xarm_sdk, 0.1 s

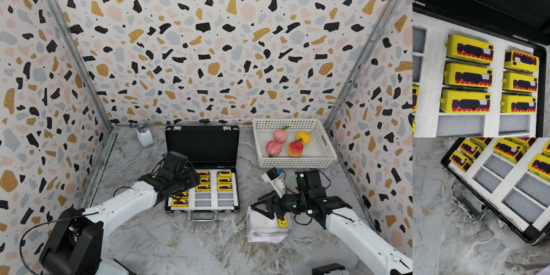R 231 -127 151, 25 80 -54, 65 -56 -52, 59. L 336 106 127, 56 -36 -75, 13 -85 51, 59. Camera -126 47 873, 67 0 -74, 1 -100 0
right.set_servo_cartesian([230.9, -127.2, 150.9, -136.2, -41.2, 17.0])
right.set_gripper_position(530)
left.set_servo_cartesian([336.3, 105.8, 126.7, 145.5, -25.3, 25.2])
left.set_gripper_position(536)

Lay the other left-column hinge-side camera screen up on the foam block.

right.set_servo_cartesian([238.7, -97.3, 184.3, -120.2, -57.9, 14.0])
right.set_gripper_position(538)
left.set_servo_cartesian([299.5, 64.5, 159.8, 126.5, -9.3, 33.9])
left.set_gripper_position(428)
